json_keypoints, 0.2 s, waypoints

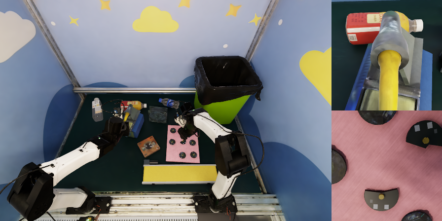R 342 -183 90, 16 8 -98, 58 -81 2, 51. L 373 169 172, 86 -5 -50, -5 -100 0, 46. Camera -121 -53 879, 64 -2 -77, -1 -100 1
{"right": {"points": [323.0, -193.4, 207.9, 321.2, -154.8, 89.0, 362.3, -212.2, 90.6]}, "left": {"points": [269.1, 175.0, 232.5, 370.9, 136.7, 172.1, 374.4, 202.2, 172.2]}}

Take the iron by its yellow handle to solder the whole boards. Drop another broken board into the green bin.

{"right": {"points": [321.3, -191.4, 189.9, 311.1, -154.0, 70.9, 354.0, -211.4, 70.7]}, "left": {"points": [272.9, 176.9, 228.2, 374.5, 138.3, 167.8, 378.6, 202.8, 168.1]}}
